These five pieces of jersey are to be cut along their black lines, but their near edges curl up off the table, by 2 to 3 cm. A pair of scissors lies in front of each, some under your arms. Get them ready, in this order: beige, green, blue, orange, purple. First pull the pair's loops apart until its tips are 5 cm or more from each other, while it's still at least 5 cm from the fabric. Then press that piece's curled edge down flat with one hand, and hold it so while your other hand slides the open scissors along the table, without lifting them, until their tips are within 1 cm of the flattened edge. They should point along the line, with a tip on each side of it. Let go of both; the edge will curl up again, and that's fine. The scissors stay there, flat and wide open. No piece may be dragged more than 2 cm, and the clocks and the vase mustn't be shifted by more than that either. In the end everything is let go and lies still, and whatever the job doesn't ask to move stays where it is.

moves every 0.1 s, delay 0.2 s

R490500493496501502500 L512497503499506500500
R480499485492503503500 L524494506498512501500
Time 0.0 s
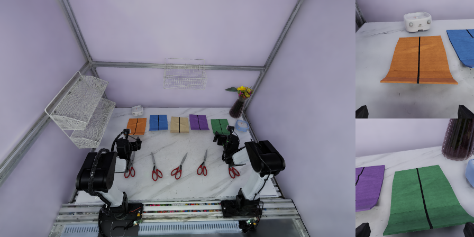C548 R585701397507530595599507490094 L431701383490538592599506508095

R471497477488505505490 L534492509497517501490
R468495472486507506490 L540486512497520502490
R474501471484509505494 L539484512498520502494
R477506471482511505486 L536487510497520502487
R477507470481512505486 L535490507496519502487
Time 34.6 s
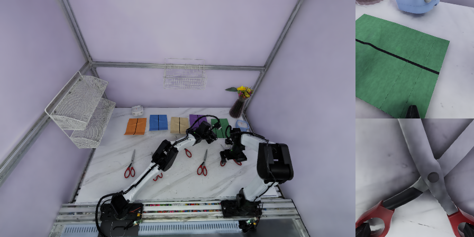C548 R591715353500600492599501510094 L577715403578551535541500409000

R500502524506500499500 L500503499
R500502523506499499500 L499503499
R500502522506499499500 L499503499
R500502518506499499500 L499503499
R500502517506499499500 L499502499
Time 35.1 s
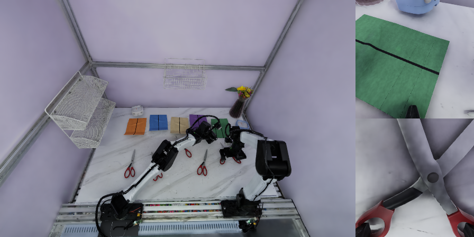C548 R591715356500600492600501510094 L577715403578551535541500409000

R500502516506499499500 L499502500
R500502516506499499500 L499502500
R500502516506499499500 L499502500
R500502515506499499500 L499502499
R500502513505499499500 L499503499
R501502511504500500500 L499502499
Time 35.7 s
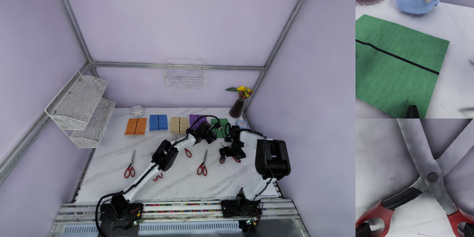C548 R591715357500600493600500510094 L577715403578551535541500409000

R501502508503500500500 L499502499
R501502508503500500500 L499502499
R501502508503500500500 L499502499
R501501508503500500500 L499502499
R501501508503500500500 L499502500
R501501508503500500500 L499502500
R501502507503500500500 L499502500
R501501506 L500502499
R501501506 L500502499
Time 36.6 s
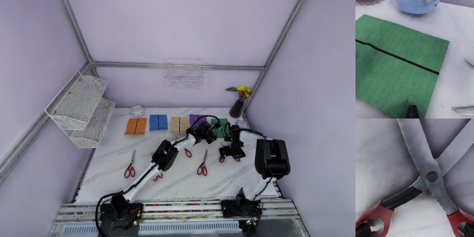C548 R591715358500600495599500510094 L577715403578551535541500409000

R501501506 L499502500
R501501506 L499502500
R501501504 L500502499
R501501503 L500502499
R501501503
R501501502
R500501497
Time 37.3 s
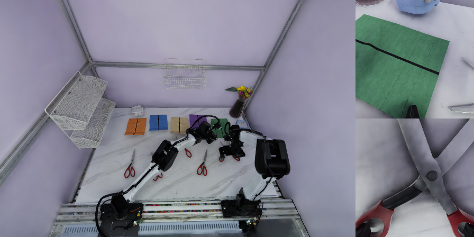C548 R591716360500600498599500510094 L577715403578551535541500409000

R500501496
R500501496 L499502500
R500500499
R500500502498499500500
R500500502
R501500505
R501500508500498500500
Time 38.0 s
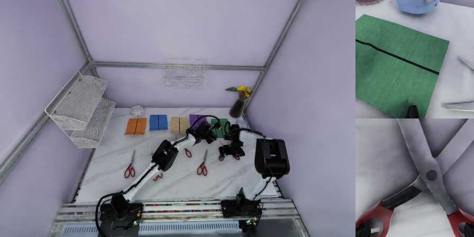C548 R591716361500600498599500510094 L577715403578551535541500409000

R501500508
R500500508
R500500507
R500500507
R501499507
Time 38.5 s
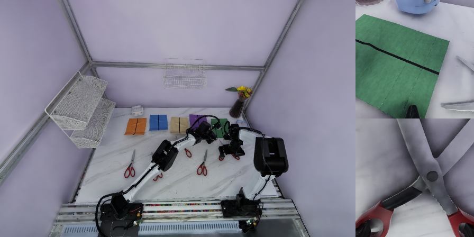C548 R591716361500600495599500511094 L577715403578551535541500409000

R501500507
R501500507
R500500507
R500500507
R501500510502498500500
R501500513502497500500
R501500513502497500500
R500500510502497500500
R500499506502498500500
R500499504
R500499504
R500499504
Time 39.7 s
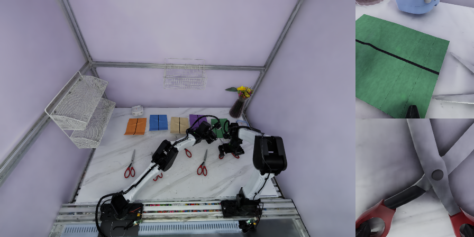C548 R591716363500600496599500512094 L577715403578551535541500409000

R500499504
R500499503
hold
hold
R500499495499498500500
R500499492499497500500
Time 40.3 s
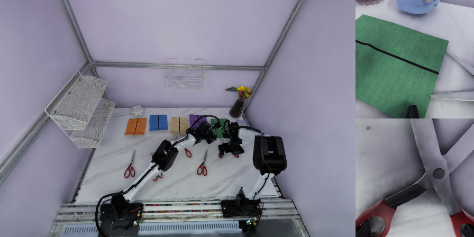C548 R591716365500600498599500513094 L577715403578551535541500409000

R500499491499497500500
R500500488499496500500
R500500484499495500500
R500500483499495500500
R500500483498497500500
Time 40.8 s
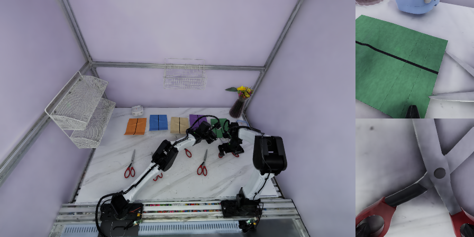C548 R591716365500600499599500516094 L577715403579551535541500409000

R500500484496498500500
R500499483495499500500
R500500482495499500500
R501500482495500500500
R501499484495500500500
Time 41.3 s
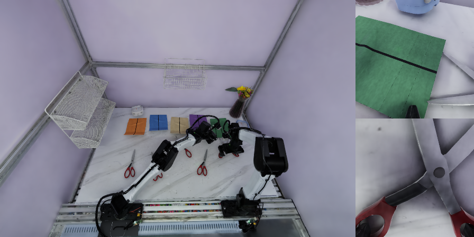C548 R591716365500600502598499520094 L577715403579551535541500409000

R500499486495501500500
R501500489496501500500
R501500491497501500500
R501500494
R500499497
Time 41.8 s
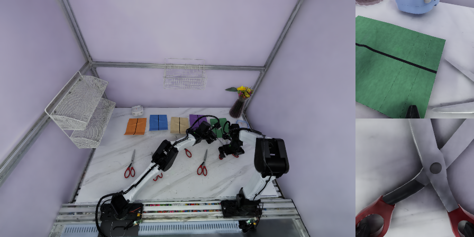C548 R591716362500600499598500521094 L577715403579551535541500409000

hold
hold
hold
R500500502
R500500502
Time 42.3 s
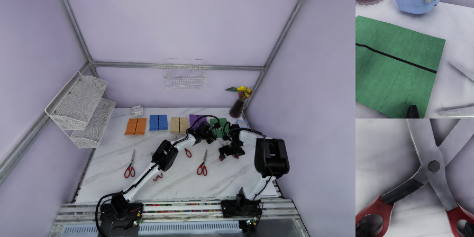C548 R591716361500600497598500521094 L577715403579551535541500409000

R500500502
R500500502
hold
R500500502
hold
R500500502
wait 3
R503500504
R505500506
R506500506
R505500506
R504500506
R504500506
R504500506
R503500506
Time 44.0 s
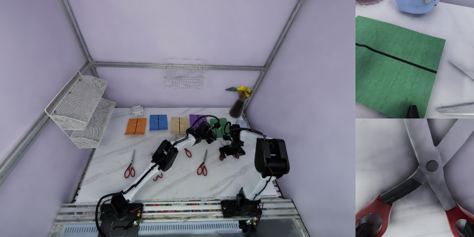C548 R591716361500600497598501519094 L577715403579551535541500409000

R503500505
R501501504
R500501502
hold
hold
